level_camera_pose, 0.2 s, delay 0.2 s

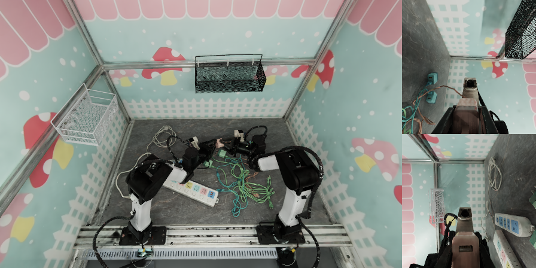R 106 708 525, -92 5 38, 5 100 -2, 26. L 66 709 524, 67 3 74, 0 -100 4, 26. Camera 879, -1 77 64, 100 1 0
R527677381408505538505600498026 L516677381567503574500400504026

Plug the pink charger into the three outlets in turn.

R527677381408505538505600498000 L516677381567503574500400504044
